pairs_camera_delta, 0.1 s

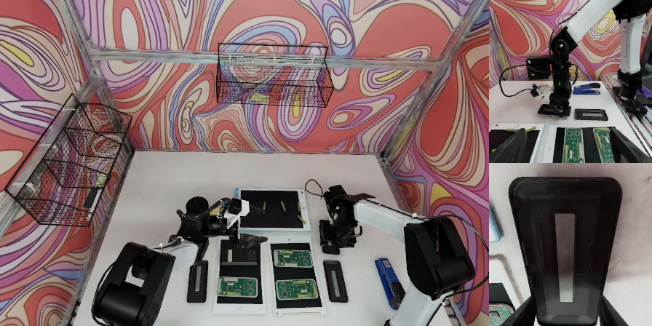R 296 277 922, -5 66 75, 99 10 -3, 58. L 46 174 755, 100 0 4, 2 75 -66, 79. Camera 894, 3 -66 -75

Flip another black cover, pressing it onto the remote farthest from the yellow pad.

R: position x=-47 y=-58 z=-58 rotation rx=+17.3 ry=-20.9 rz=+5.6 grip=-41 | L: position x=+0 y=-1 z=+0 rotation rx=+0.2 ry=+0.0 rz=+0.0 grip=+1
